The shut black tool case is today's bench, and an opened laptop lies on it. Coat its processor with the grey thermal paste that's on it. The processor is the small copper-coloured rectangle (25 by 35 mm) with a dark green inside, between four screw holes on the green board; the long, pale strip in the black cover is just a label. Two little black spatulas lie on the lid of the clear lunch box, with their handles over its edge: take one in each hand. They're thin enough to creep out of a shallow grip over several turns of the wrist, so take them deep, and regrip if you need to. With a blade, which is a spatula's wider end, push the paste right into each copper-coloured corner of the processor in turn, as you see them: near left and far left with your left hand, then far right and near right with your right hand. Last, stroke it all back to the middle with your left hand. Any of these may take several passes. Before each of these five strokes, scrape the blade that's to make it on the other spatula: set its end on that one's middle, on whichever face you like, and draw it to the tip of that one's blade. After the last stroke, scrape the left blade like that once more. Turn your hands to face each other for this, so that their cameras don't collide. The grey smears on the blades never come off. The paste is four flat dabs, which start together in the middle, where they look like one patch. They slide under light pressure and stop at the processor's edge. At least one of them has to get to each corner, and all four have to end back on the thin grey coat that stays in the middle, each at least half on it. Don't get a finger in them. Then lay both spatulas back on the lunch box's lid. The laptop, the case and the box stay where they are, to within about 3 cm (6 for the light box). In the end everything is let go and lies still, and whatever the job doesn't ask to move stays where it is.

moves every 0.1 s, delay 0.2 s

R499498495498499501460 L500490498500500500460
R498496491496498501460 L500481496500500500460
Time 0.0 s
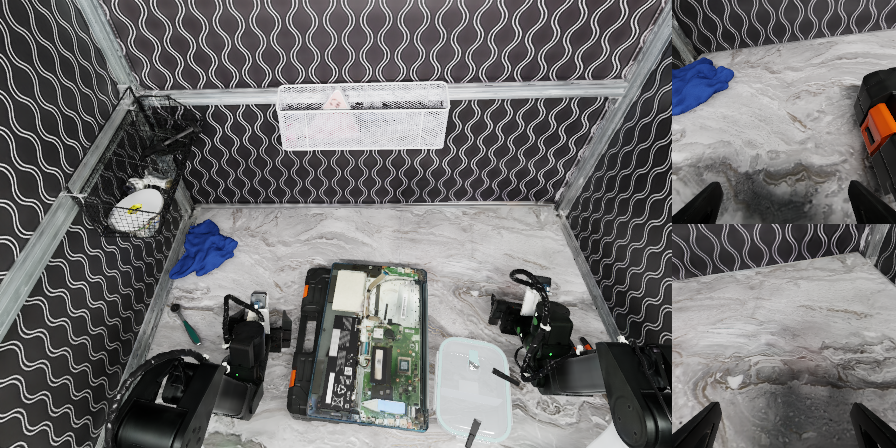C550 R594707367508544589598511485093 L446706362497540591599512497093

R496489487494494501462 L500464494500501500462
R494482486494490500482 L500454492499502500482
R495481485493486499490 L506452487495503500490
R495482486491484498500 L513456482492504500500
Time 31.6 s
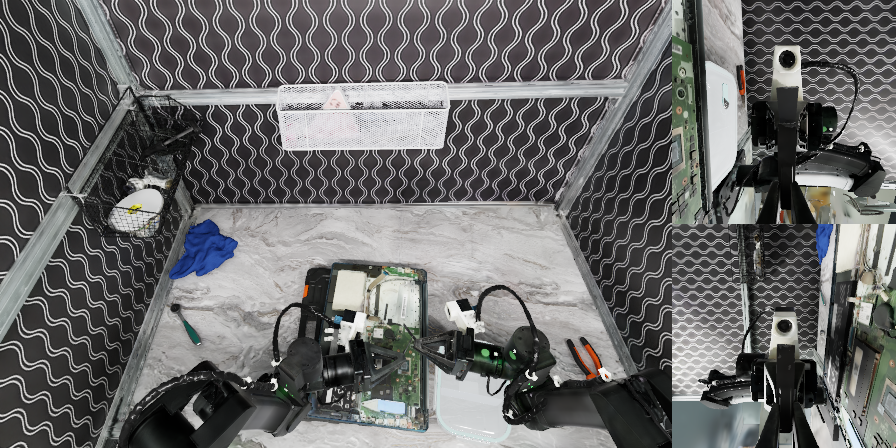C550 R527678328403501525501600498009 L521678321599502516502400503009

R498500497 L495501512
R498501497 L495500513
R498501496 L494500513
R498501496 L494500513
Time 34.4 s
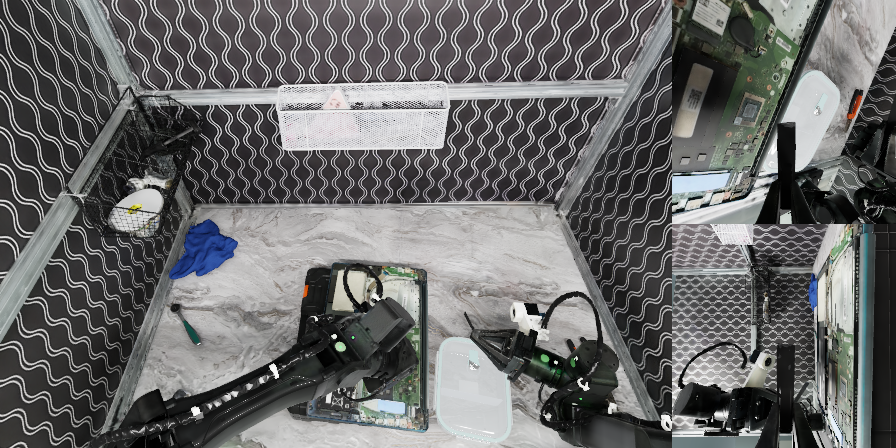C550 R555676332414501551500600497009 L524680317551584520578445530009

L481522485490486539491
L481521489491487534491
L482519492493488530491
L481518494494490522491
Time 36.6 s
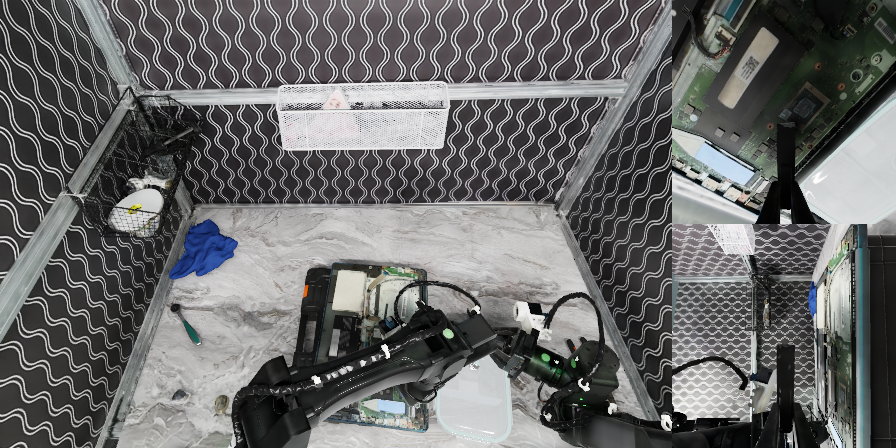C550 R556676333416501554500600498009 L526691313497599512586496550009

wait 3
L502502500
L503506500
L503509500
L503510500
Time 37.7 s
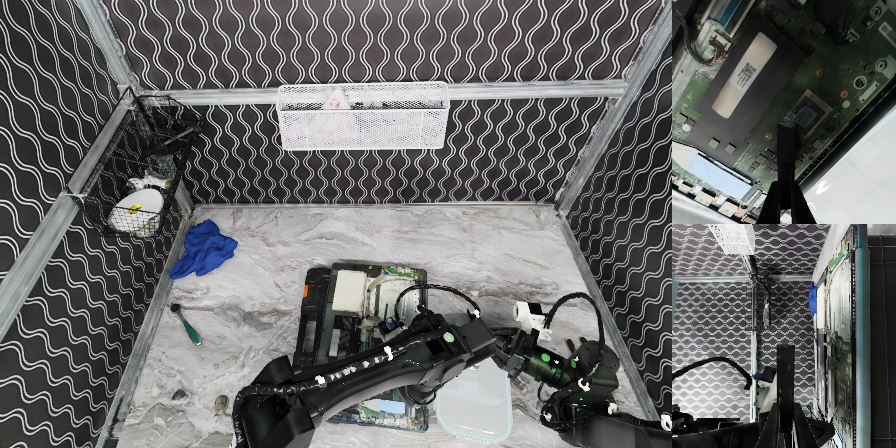C550 R556676333416501554500600498009 L526694314496599515586496550009

L501505493495500499491
L501505494495500499491
L501505495495500499491
L502505497495500499491
L502505498495500499491
L503504499495500499491
L503505501495500499491
L503504503495501499491
L503505505495501499491
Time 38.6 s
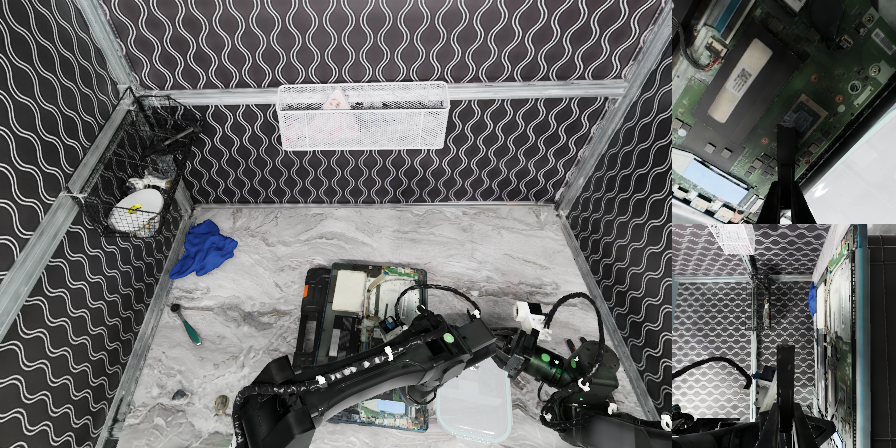C550 R556676333416501554500600498009 L526694315496599517586495550009

L503505505495501499491
L503505505495501499491
L502505504495500500491
L502505504496500500491
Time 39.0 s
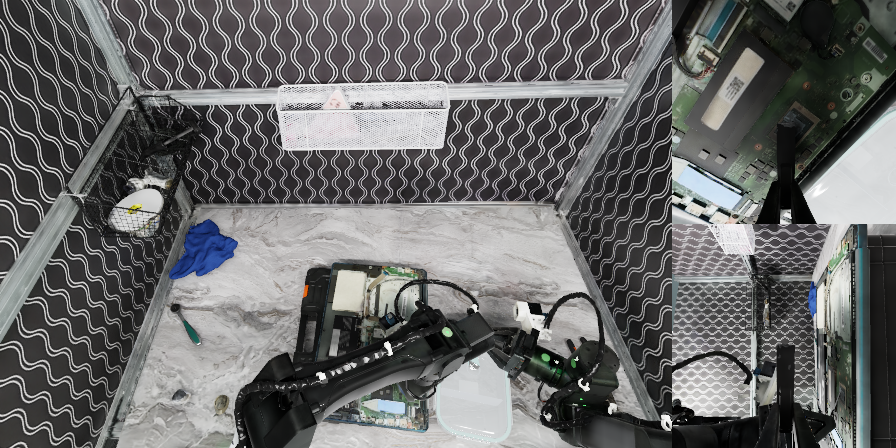C550 R556676333416501554500600498009 L527694317497599516586494550009

L502505504495501500491
L500505504495501500491
L500505505496501500491
L499505507496500500491
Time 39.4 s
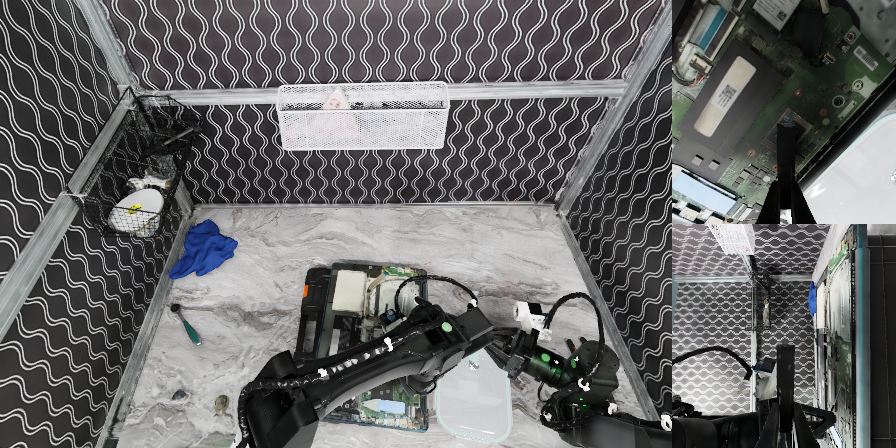C550 R556676333416501554500600498009 L527694318498599516586494550009

L500505509
L500505508
L500506506
L500506504
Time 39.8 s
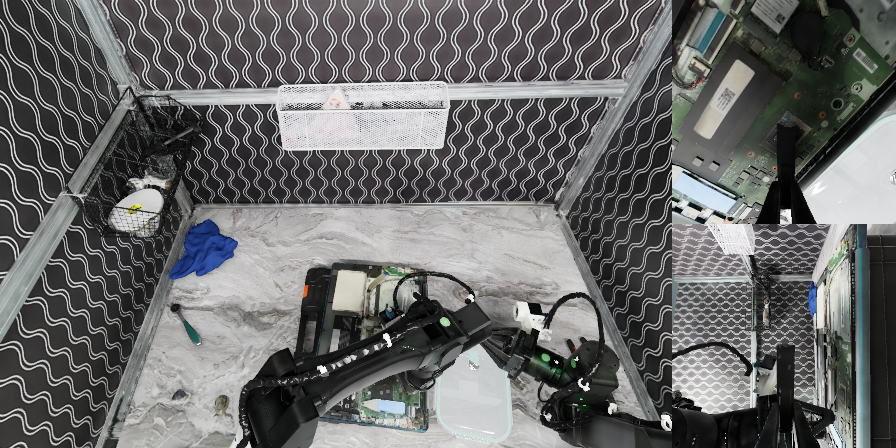C550 R556676333416501554500600498009 L527694319498599514586495550009

L500506504
L500500500500500500491
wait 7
L500498500
L500495500
L500490500
L500484501
L508481504502501491491
L517478507505502482491
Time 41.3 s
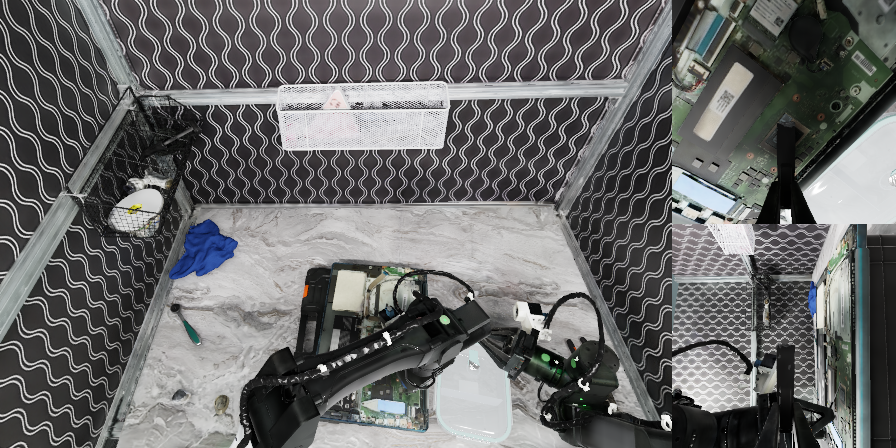C550 R556676333416501554500600498009 L527693320498599513586495550009

L515473507507505474491
L513462508509507467491
L510455508510509462491
L512450508512510459491
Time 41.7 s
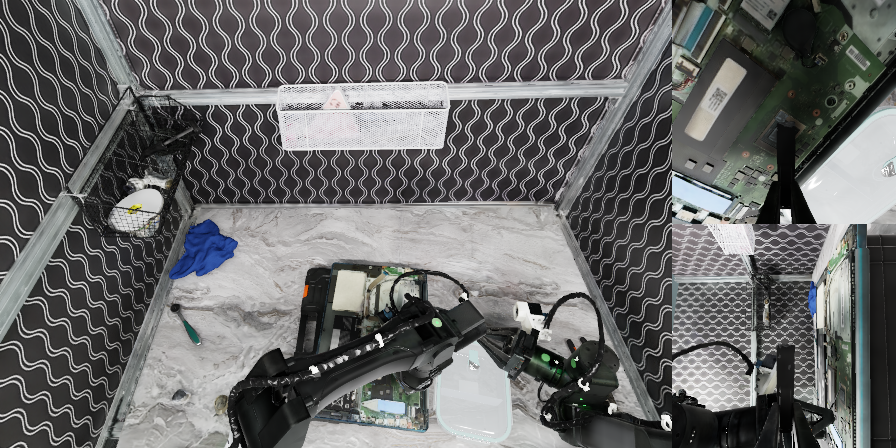C550 R556676333416501554500600498009 L527693319507599514587487548009

L512447507514512456491
L513446507515514455491
L512444507517515453491
L511441508520516451491
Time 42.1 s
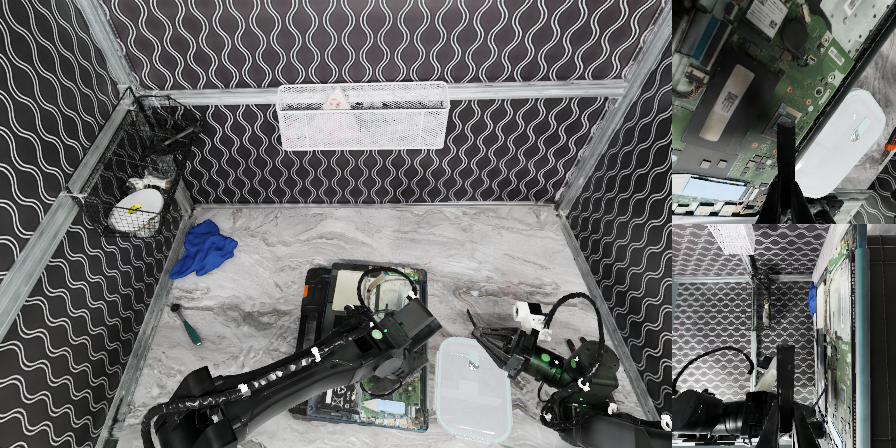C550 R556676333416501554500600498009 L523687318537591517581459542009

L509440508522516450491
L507437508524516450491
L507439511525515453491
L507441512526514456491
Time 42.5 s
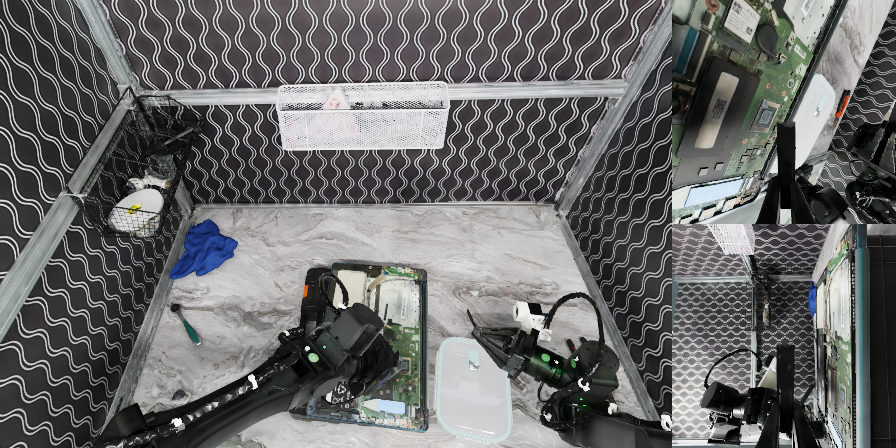C550 R556676333416501554500600498009 L518683319568570521563429531009

L508446513525513460491
L507448512525511463491
R489501492500495500492 L509451510524510466491
R477501483500490500492 L509455507522508468491
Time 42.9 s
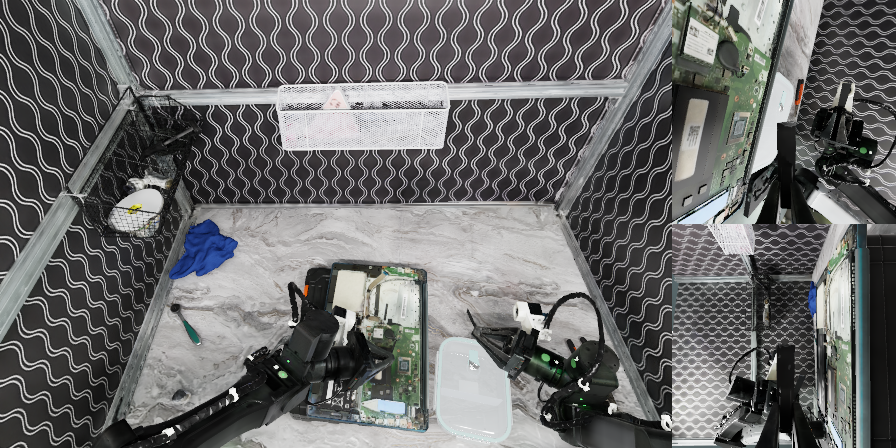C550 R556676333416501554500600498009 L516680322588542522539410518009

R459502471500483500492 L510459504520507470491
R448501463501478500492 L509461502519506472491
R448499467502479500492 L508466501516505475491
R453499475502482500492 L506471501513504478491
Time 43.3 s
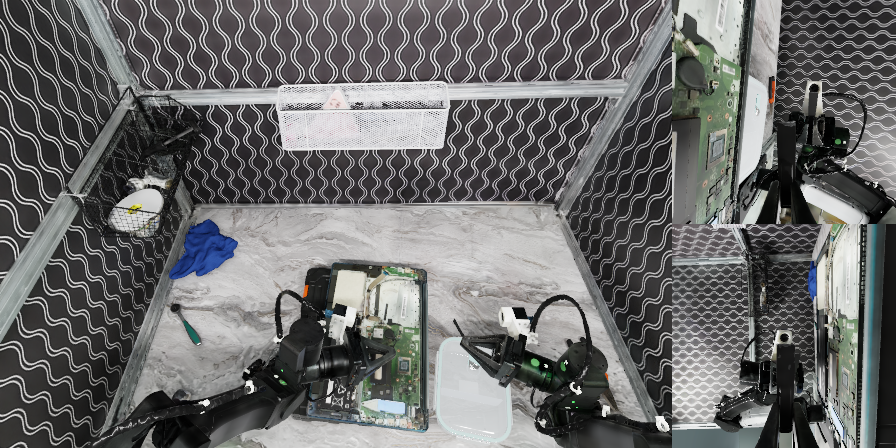C550 R547677327409502542500600496009 L517681325595521521520402509009

R465498490502491500492 L508476500508503484491
R473495501504496500492 L512481499505503489491
R486489510507502501492 L510477498506502491491
R494487512507504502492 L507476500507502492491
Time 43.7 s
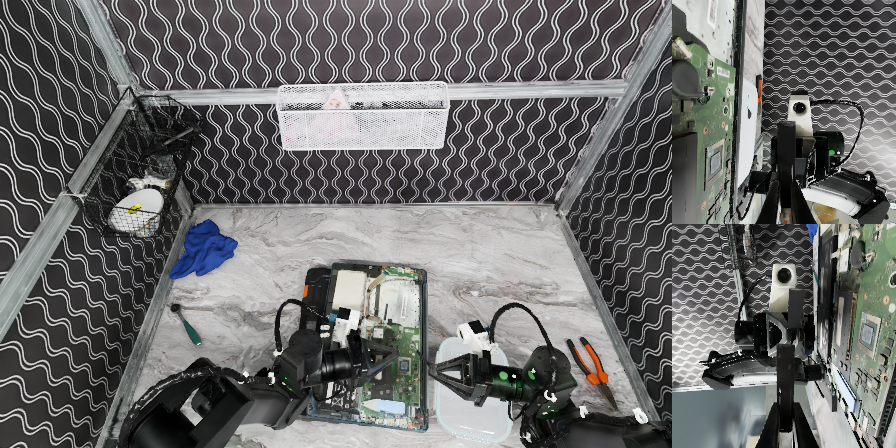C550 R532680316402504519502600491009 L519684326597511520509401508009

R498488511506504502492 L506473501508501492491
R499489508506503502492 L505473503508501492491
R498489507505502502492 L504474503508501492491
R498489507505502502492 L504474502508501492491
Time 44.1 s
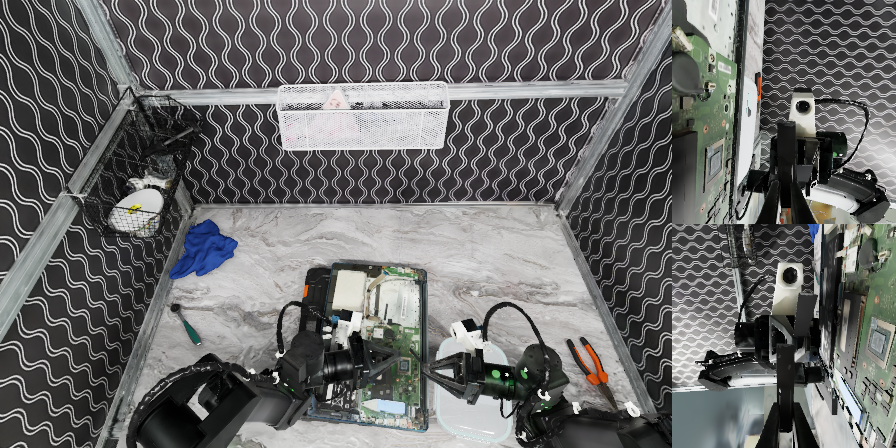C550 R530680317402504519502600493009 L520685325598510519508401509009

R499491506505501501492 L504476502508501493491
R499494504503501501492 L503481501506501495491
R500497502 L502488500504501497491
L501494499
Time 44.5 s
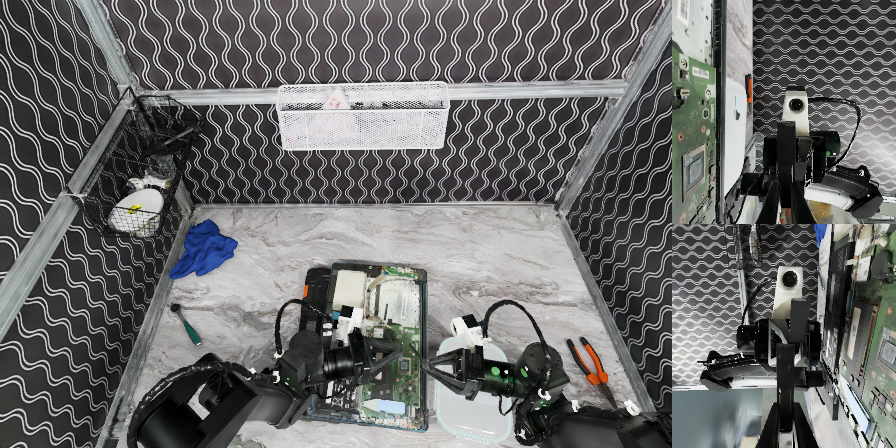C550 R529678318402502521501600497009 L521681326598504519504400505009

L501496498
L500498498
L500498499
hold
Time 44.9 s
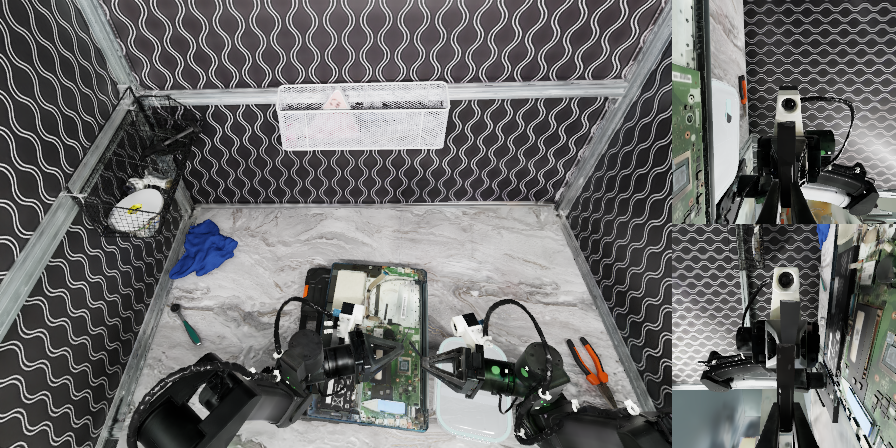C550 R529677318402501521501600498009 L521679326598502519502400503009

hold
hold
hold
hold
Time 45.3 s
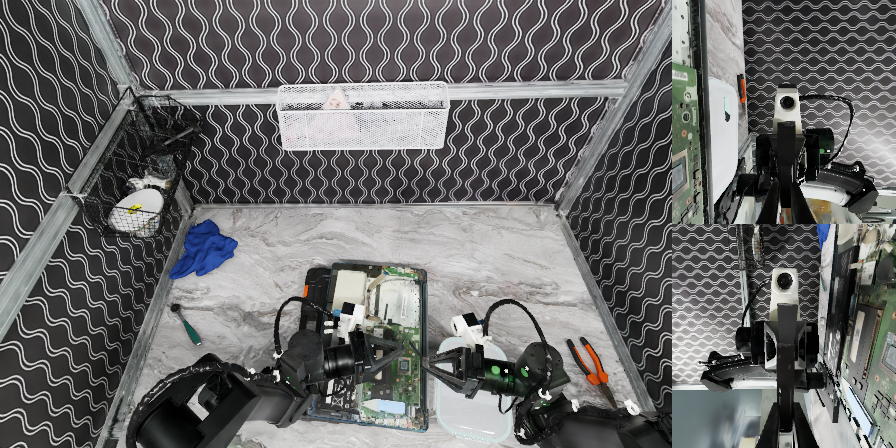C550 R529677319402501521501600498009 L521678326598502518501400502009

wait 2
R498500502
R496500504
R495500505
R495501504
R496501503
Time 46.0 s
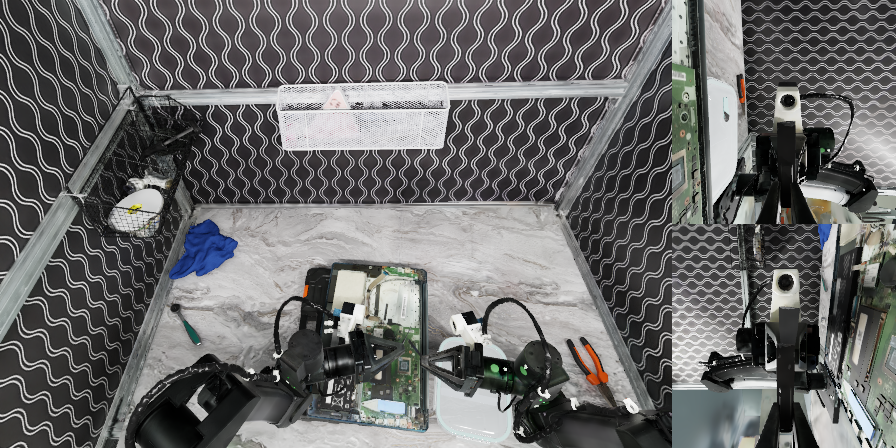C550 R529677319402501521501600498009 L521678326598502518501400502009

R497501503
R498501502
R498501502
R499501501
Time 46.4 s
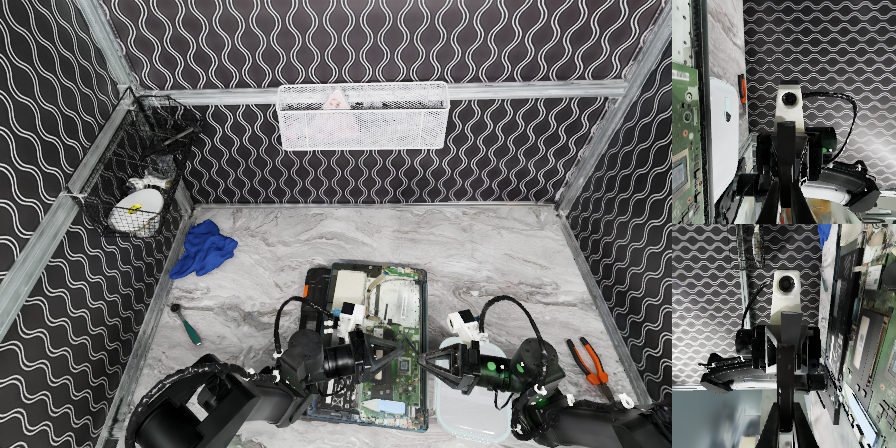C550 R528677320402501521501600498009 L521678326598502519502400503009

R499501501
hold
hold
hold
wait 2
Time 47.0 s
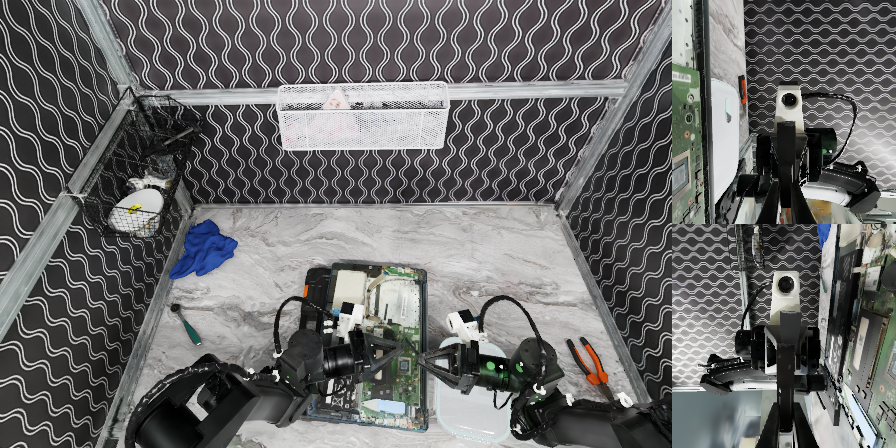C550 R527677320402501521501600497009 L521679326598502519502400503009

R499500501 L501499498
R499500502 L501499498
R500500504 L501499498
R502500506 L501499498
R504500507 L501499497
R505500508 L501499496
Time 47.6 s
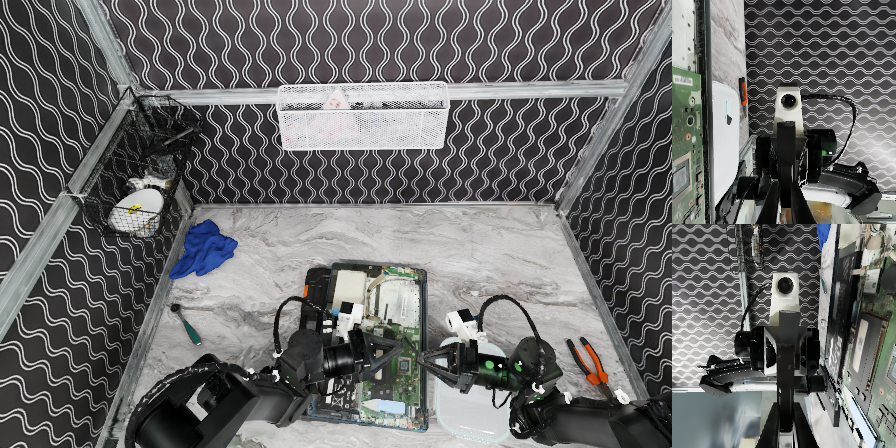C550 R527677321402501521501600497009 L521679327598503521502400503009

R506500508 L502499495
R506499509 L502499495
R506499509 L502499495
R506499509 L502499496
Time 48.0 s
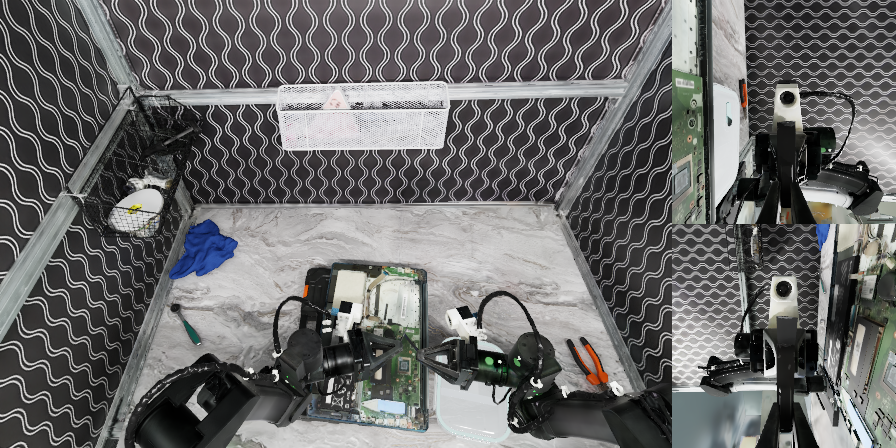C550 R528678323402502520501600497009 L521679327598503521502400503009

R506499510 L502499496
R506498510 L502499496
R506497510 L501499496
R507497510 L501499496
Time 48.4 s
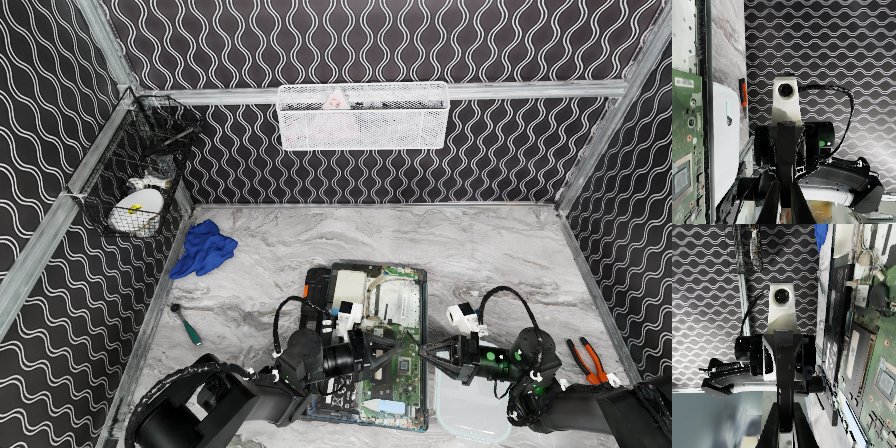C550 R529678325402502520501600496009 L521679327598502521502400503009

R507497510 L501500496
R507497510 L501500496
R507497509 L501501497
R507498508 L499501502
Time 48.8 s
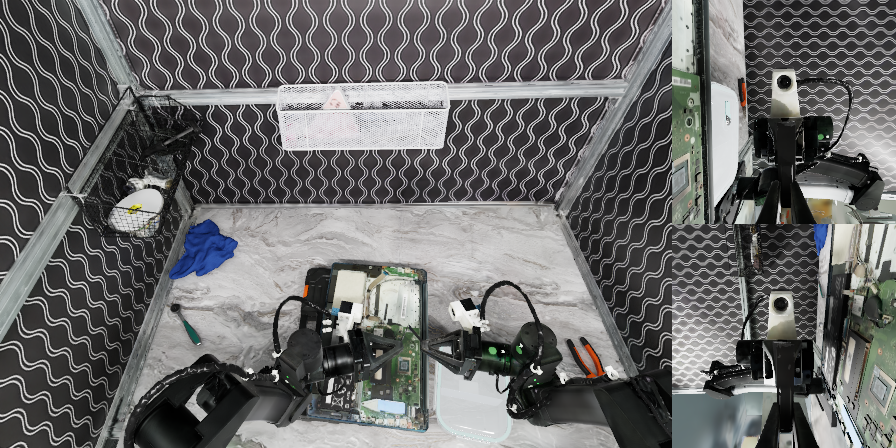C550 R531678327402502520501600496009 L521678326598502519502400502009

R510506503498499498492 L482500515500490500491
R511512498496498496492 L469500519499484500491
R509515494498498492492 L449501522499478501491
R505516491501497489492 L437502523498474501491
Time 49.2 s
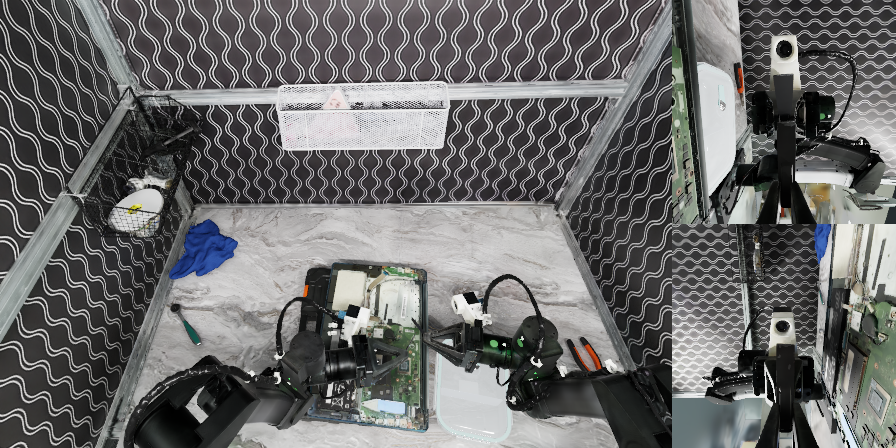C550 R532678331403502523501600497009 L521677323599501514501400501009

R503512490506496487492 L436504524497473501491
R502512490508496485492 L440507524496474502491
R502515489509496483492 L452512520494479502491
R503517489510496481492 L460515518493482503491
